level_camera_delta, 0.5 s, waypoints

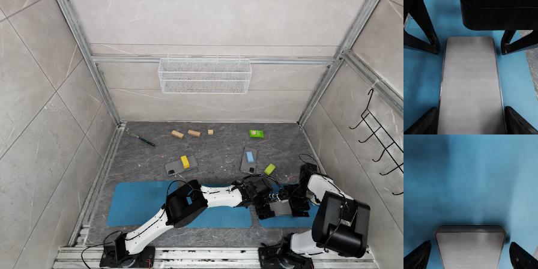R 417 868 333, -1 100 0, 2 0 -100, 92. L 327 874 330, 71 70 1, 2 0 -100, 77. Camera 891, 1 75 66, 100 -1 0

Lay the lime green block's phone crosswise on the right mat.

R500498501501500500497 L498500502500500501479
